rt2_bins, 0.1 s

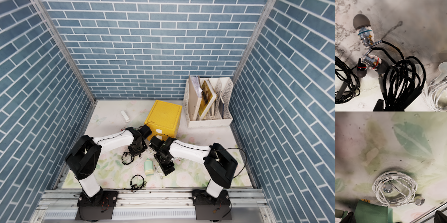R 153 -40 59, -9 15 -98, -85 -52 -1, 84. L 248 110 39, 6 4 -100, 50 -87 0, 10. Camera -117 -51 891, 64 -2 -77, -1 -100 2

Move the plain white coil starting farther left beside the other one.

0 128 128 128 128 128 128 20 128 128 130 128 128 128 255
